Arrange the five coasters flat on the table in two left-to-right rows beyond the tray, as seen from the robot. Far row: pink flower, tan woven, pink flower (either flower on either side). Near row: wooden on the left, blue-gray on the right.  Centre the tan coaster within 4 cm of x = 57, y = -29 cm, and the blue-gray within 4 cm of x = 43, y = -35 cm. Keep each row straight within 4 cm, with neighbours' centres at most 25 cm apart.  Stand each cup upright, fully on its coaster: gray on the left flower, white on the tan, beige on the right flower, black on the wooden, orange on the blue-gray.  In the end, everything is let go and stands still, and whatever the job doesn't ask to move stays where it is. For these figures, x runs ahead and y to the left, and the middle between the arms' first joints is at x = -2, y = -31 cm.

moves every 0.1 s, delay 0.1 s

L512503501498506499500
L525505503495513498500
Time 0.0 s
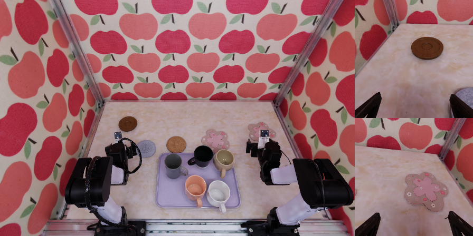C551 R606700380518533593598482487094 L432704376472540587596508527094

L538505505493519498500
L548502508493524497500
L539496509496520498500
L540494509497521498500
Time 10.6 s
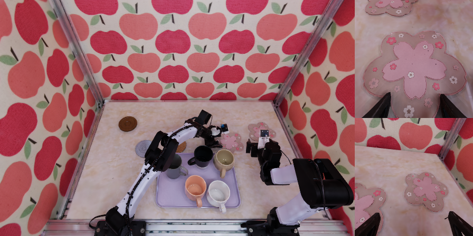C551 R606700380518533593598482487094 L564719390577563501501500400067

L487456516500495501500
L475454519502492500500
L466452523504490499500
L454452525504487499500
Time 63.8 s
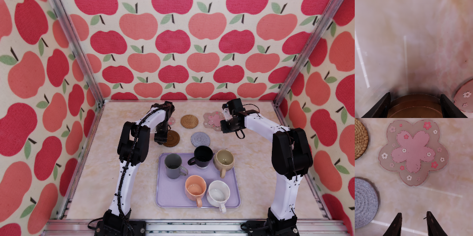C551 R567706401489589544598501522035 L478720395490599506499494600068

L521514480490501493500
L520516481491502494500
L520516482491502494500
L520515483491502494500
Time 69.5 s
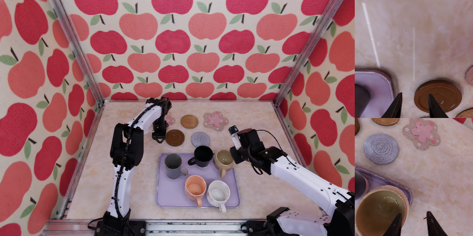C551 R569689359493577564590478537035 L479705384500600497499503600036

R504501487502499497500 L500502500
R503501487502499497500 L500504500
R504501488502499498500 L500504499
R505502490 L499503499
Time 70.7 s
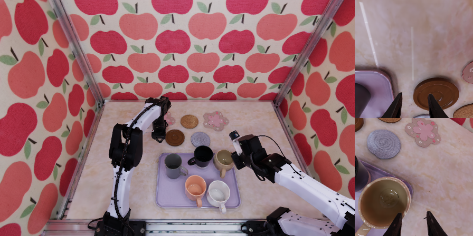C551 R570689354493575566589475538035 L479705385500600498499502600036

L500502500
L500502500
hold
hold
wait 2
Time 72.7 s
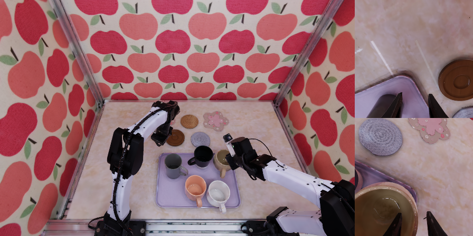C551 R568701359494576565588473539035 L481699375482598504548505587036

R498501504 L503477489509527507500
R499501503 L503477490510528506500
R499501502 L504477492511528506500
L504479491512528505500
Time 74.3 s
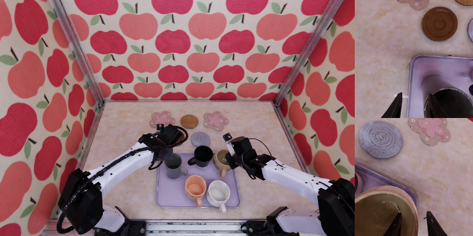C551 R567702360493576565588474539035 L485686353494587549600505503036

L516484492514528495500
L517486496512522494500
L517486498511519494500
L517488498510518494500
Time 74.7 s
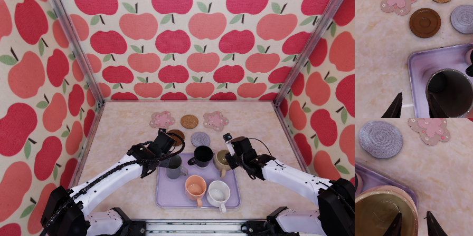C551 R567702360493576565588474539035 L486684349505583555599505484036

L515489496509518493500
L515487497509515493500
L513487498509513492500
L511488498509512493500
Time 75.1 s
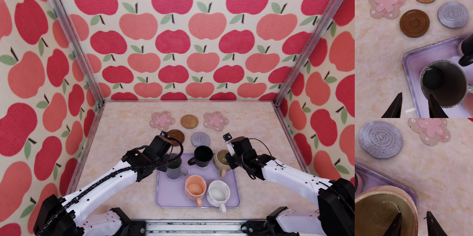C551 R567702360493576565588474539035 L487684346513582556595505471036

L509490498508510493500
L510489501508508493500
L510488504507506493500
L510489506506504493500
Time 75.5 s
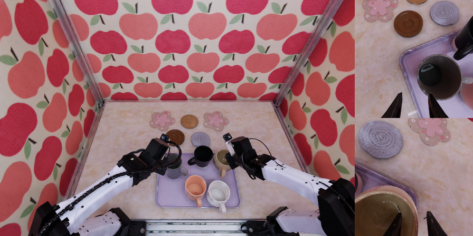C551 R567702360493576565588474539035 L488684344519580557593504463036

L509489506506503493500
L508489506506502494500
L508489506506502494500
L507489506506501494500
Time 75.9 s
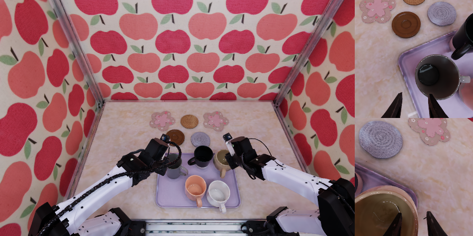C551 R567702360493576565588474539035 L489683344521579557592503461036

L506491505505501495500
L504495504503500497500
L502498502
hold
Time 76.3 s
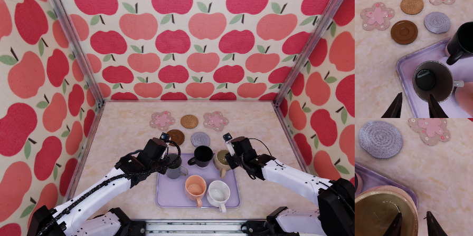C551 R567702360493576565588474539035 L490681345525576560592501461036

hold
hold
hold
R500500500500500500466
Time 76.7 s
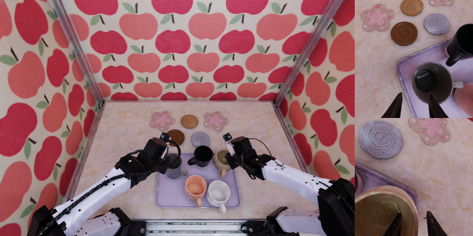C551 R567702360493576565588474539035 L490681345525575561592501461036

R500500500500500500466
R500500500500500500487
R500500499500500500493
R500500499500500500493
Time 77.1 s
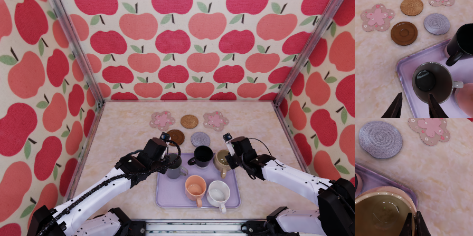C551 R567702360493575565588474539007 L490681345525575561592501461036

R500500499500500500493
R498491506503501502493
R495482512507501504493
R493466515509501504493
R491451518511501505493
R492440527512499506493
R493431537514498507493
R493438534514498507493
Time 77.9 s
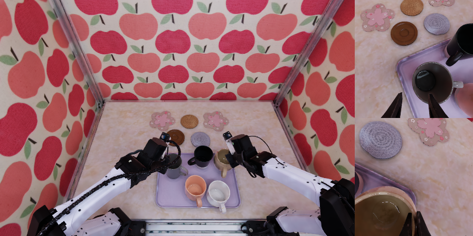C551 R567696363493576565588474539007 L490681345525575561592501461036

R494448540514498506493
R495460544511497505493
R497464553511498504493
R496462560512499504493
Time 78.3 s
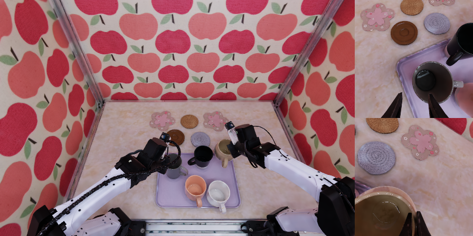C551 R569692372493575566589474538007 L490681345525576560592501461036

R493459563513499505493
R491457562514499505493
R491456563514500506493
R490457563514500505493
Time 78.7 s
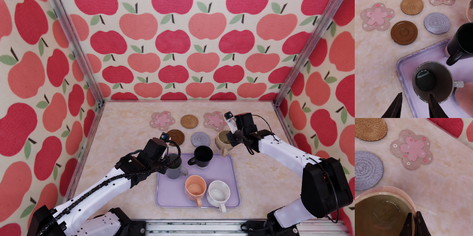C551 R570691386495575566589473537007 L490681345525576560592501461036

R489458560513501505493
R490459559512501505493
R492461558511501504493
R494462557511501504493
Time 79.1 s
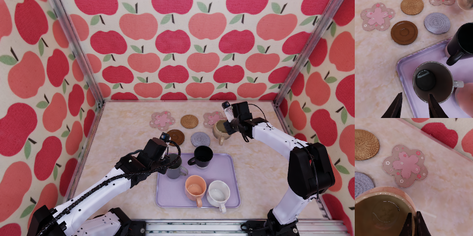C551 R568689401496574567590473535007 L490681345525576560592501461036

R495462557512501504493
R495463553512500504493
R495463542512500504493
R495468528510499504493
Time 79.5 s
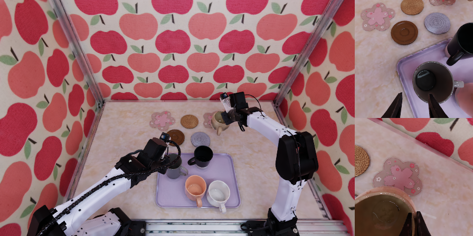C551 R568689413497574568591473533007 L490681345525576560592501461036

R496473516508499503493
R495472513508499503493
R495470515509499504493
R494468517511499504493
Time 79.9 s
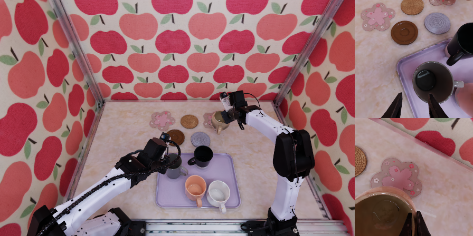C551 R569690413498576565590473534007 L490681345525576560592501461036

R494466518511499504493
R495472515509499504493
R495478513507499503493
R496484510505499503493
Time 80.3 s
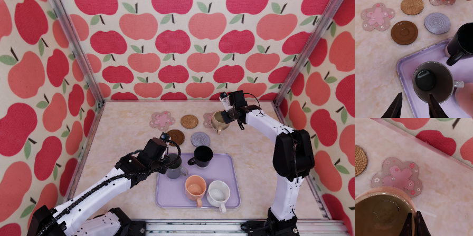C551 R568690414497575566590474534007 L490681345525576560592501461036

R497486509505499502493
R497484509505499502493
R497482510506500502493
R497481510507500502493
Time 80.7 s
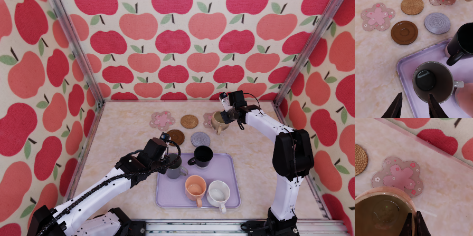C551 R568691413497576564590474534007 L490681345525576560592501461036

R497481511507500502493
R498484509506500502493
R498487507505500502493
R498491505503500502493
R499494504
R499496502501500501493
R499498501
R499498501
R499498501
R499498501
R499498501
R500498501
R500498501
R500498501
R500498501
R500498501
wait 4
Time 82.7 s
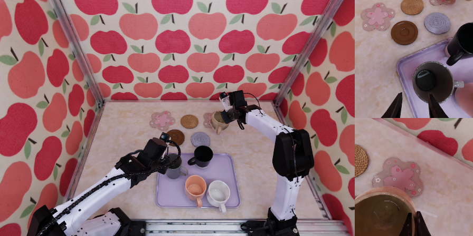C551 R568690414496576565590475535007 L490681345525576560592501461036

hold
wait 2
R501495506498500500493 L506505512501501499500
R501491512497500500493 L512510524503501498500
R502491527 L513518526503501498500
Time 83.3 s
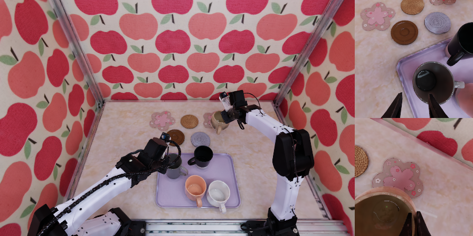C551 R568689415496576565591475534007 L490684347523577560592502462036

R501495539499501500493 L513520522503502497500
R501503534 L511513515504502496500
R501515529497500498493 L509508510504502496500
R501521523496500498493 L507505506503502497500
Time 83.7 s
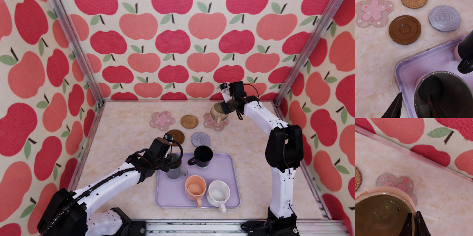C551 R569688427497574567592476532007 L492692351522577559593502463036

R500519523 L505504504502502497500
R500513517 L504503503501502498500
R500511512500499499493 L504500503501502498500
R500509508 L504498503501502498500
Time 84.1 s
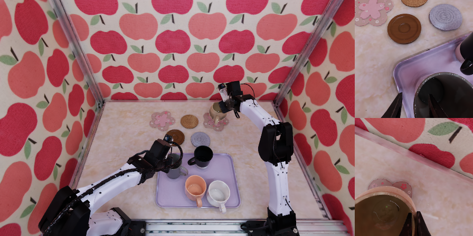C551 R569694433498576565592476531007 L492694352522577560593502463036

R499510508 L505497503501502498500
R498511508 L504497502501502498500
R499513506 L504497502501502498500
R499513503 L504497502501502498500
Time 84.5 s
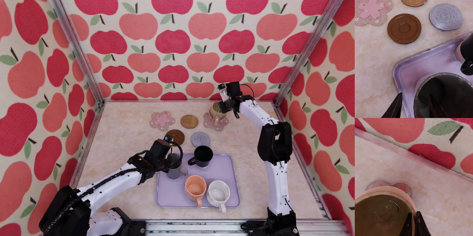C551 R569696435498575566592476531007 L492694352523577560593502462036

R499512502 L504497502501502498500
R499514501499498499493 L503498502
R500515500 L502498501
R499512500
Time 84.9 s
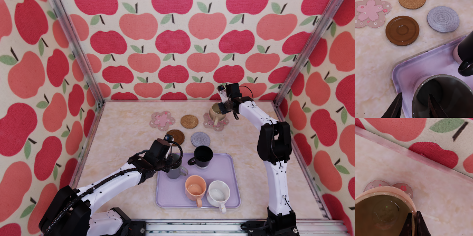C551 R569697435497575566592476531007 L493694352525576560592501461036

R500512500
R499510500
R500509500
R499508501
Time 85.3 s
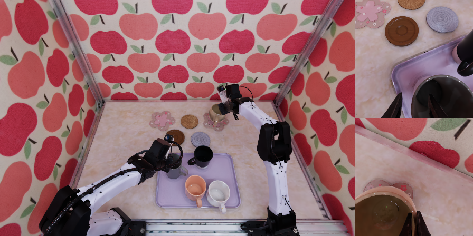C551 R569698435497575566592476531007 L493694352525576560592501461036

R499508501
R500508500
R500507500
R500503500
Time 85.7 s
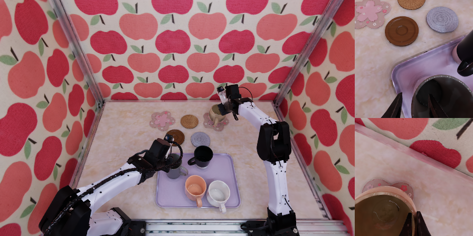C551 R569700435497576565591476532007 L493694352525576560592501461036

hold
hold
hold
R500506498498501499493 L500500501500500500465
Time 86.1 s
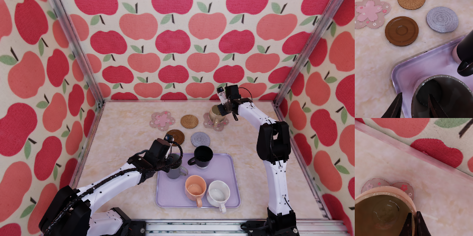C551 R569701435497576565591475533007 L493694352525576560592501461036

R501513496497500499493 L500500500500500500465
R502524489493500499493 L500500500500500500486
R503533483489500498493 L500500500501500500495
R503520484490500498528 L500500500501500500494
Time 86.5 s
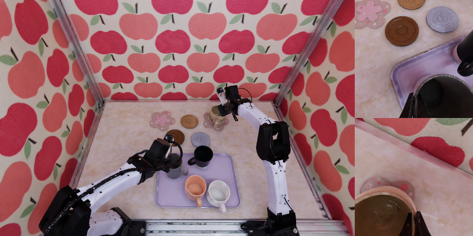C551 R569702435497576565591475533007 L493694352525576560592501461007

R503508484490500498528 L500500500501500500494
R502491486494500499520 L504490506504500498494
R501473488498500500500 L508480512507499495494
R496466473501499502500 L510465514509500494494
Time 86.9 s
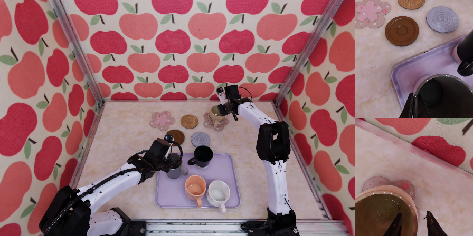C551 R569701434496577564591476534034 L493694352525576560592501461007

R492459457503497503500 L512450516511501493494
R489462446503496504500 L511442517511504493494
R486468449504496504500 L508439516511506493494
R481481452503495504500 L504444512509508494494
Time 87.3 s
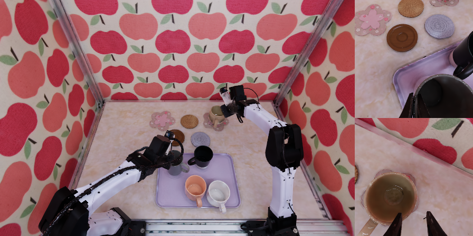C551 R569688422492573568591477535034 L494685355527573563591501459007

R485497464499496503500 L504458507507507496494
R487503462497497502500 L499464514506509496494
R489503459497497502500 L494466523507510496494
R488504447496496502500 L489462533509510496494
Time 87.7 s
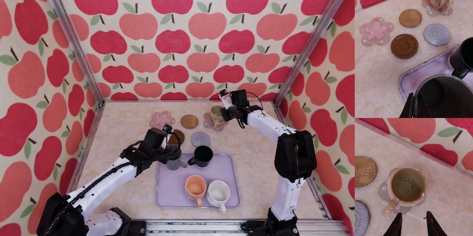C551 R565687412488571569590479538034 L490680358530573562589502454007

R489499458497497502500 L497465529509510496494
R489497460498497503500 L502469531508508496494
R489500457497497502500 L503473536507504495494
R489507446495497502500 L500474544507501495494
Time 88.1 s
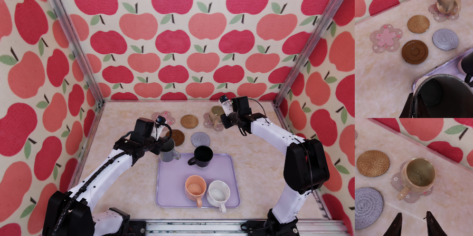C551 R562685401483570570589481541034 L485677367531572562588504452007

R490506457495497501500 L500474537508500495494
R491504458496497502500 L502471539509498494494
R493506456496498502500 L505469542510497494494
R492510446494497501500 L505468551510495493494
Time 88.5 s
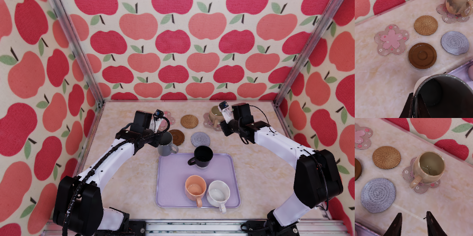C551 R559684390478569569588483544034 L482678376528574562589504455007

R493508457495498501500 L504470542510496494494
R494507458495498501500 L503470542510494494494
R496512454494499500500 L502470544509493494494
R494514446493498500500 L501470551509491494494
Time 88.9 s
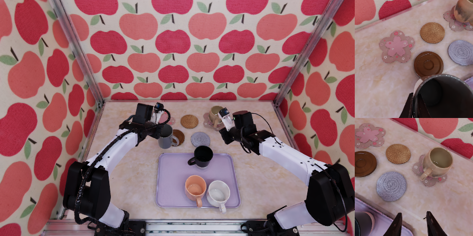C551 R556682378473567569587486547034 L482677386526573563591503459007

R496512457494499499500 L500472542509492494494
R499513458493500499500 L498474540509492495494
R502517454493500498500 L498473542508493495494
R501521445492500497500 L497472551509492495494
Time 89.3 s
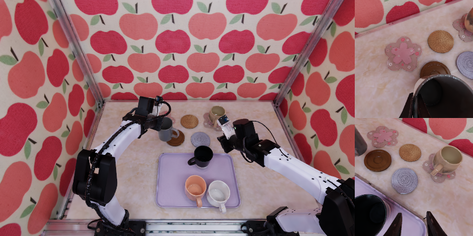C551 R552680369468565569586489551034 L481678395522573565594503465007

R504519456492500496500 L498474540508493495494
R505518459493502496500 L496476537507493496494
R506521456492502496500 L496476539507493496494
R504524446492501495500 L494474548508492496494
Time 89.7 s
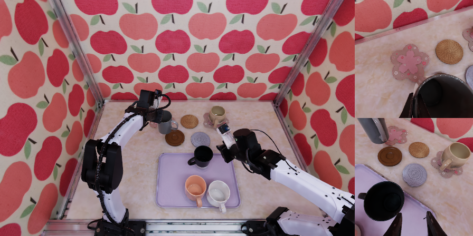C551 R549680355463564567584492554034 L479677407518572567596503471007

R504521445493502496500 L492475547508492496494
R506521447493504495500 L492477541507493496494
R508523450493505494500 L494477536507494496494
R510524451494505494500 L498480524506495496494
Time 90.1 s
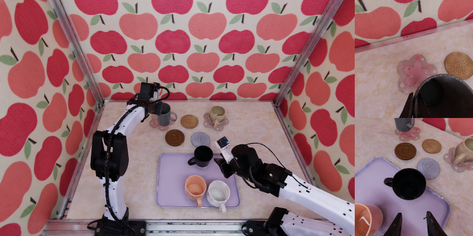C551 R544679339457563565581495558034 L476678419514571569597503477007

R511524453495505494500 L500483514505497497494
R511523455496506494500 L501485507503498497494
R511523457497505495500 L502483507504499497494
R511523459498504495500 L502481509505499497494
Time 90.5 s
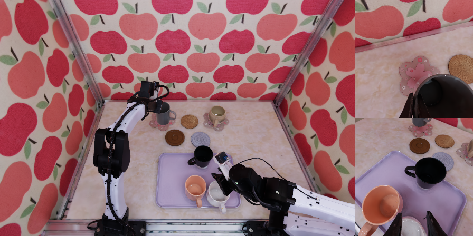C551 R540680323451562561579500562034 L475679420513573567598503478007

R512524461499503496500 L502478510506498497494
R515520476500504495500 L503477511507498497494
R515521479501502495500 L503476511507499496494
R514522480502499494500 L503476511508499496494
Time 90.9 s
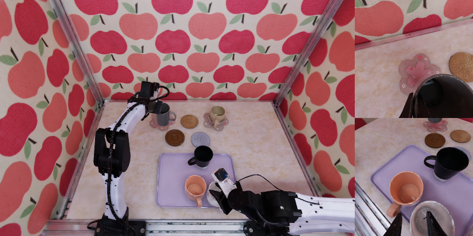C551 R538682311446561558576505565034 L475680420512574567598503479007

R512523476503496494500 L503478510507499497494
R514520487503499493500 L502491504503499498494
R516516499503503492500 L501500500500500499494
R516513505504504492500 L500508497498500500494
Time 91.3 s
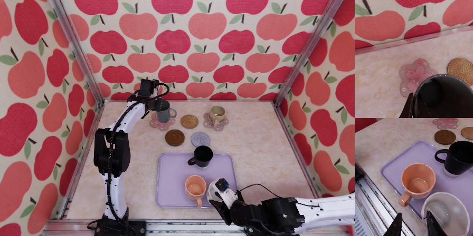C551 R537684303441560554571507570034 L475676422513571569598502480007

R516514506504504492500 L500508496
R516514505504503491500 L500508496
R516514505504503491500 L500508496
R514513504503502492500 L500508496
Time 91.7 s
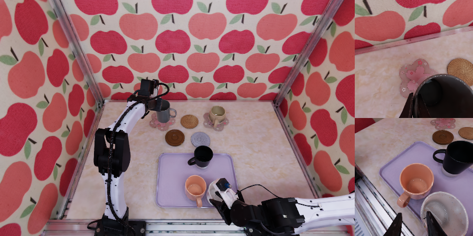C551 R537685304442560555572506569034 L475676422513571569598502480007

R511510503502502493500 L500508496
R508507502501501495500 L500512495496500500494
R504503501 L500514494495500501494
R501501500 L499515493495500501494
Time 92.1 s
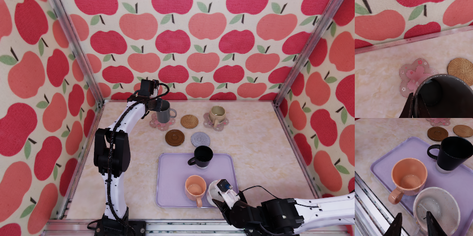C551 R541687305447562558574500568034 L475677421513572569598502480007

L499517492494501501494
L499520491493501501494
L499520491493501501494
L499518492494500501494
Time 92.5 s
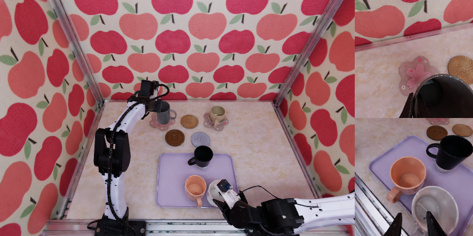C551 R541688305447563558574500568034 L475679421513573567598502480007

L499516493495500501494
L500513494496500501494
L500512495496501501494
L500510496496501501494
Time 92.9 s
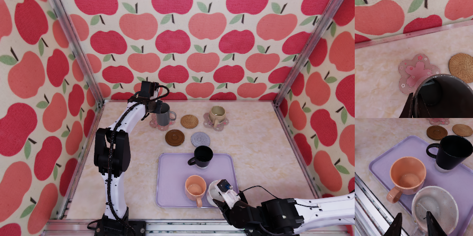C551 R541688305447563558574500568034 L475680420512574566598501480007

L500510496496501501494
L500509496497501501494
L500506497
L500502498
